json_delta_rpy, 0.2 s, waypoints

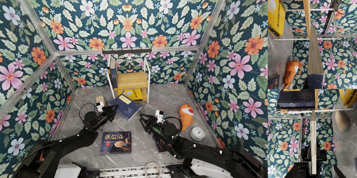R 245 -56 220, 71 71 0, 1 0 -100, 49. L 338 97 220, 71 -70 0, 0 0 100, 8. Camera -99 0 821, 70 -3 -71, -6 -100 -2

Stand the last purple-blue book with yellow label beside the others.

{"right": {"grip": 0.53}, "left": {"position": {"x": 3.5, "y": 0.7, "z": 0.9}, "rotation": {"roll": 5.4, "pitch": -0.3, "yaw": 2.6}, "grip": 0.00}}
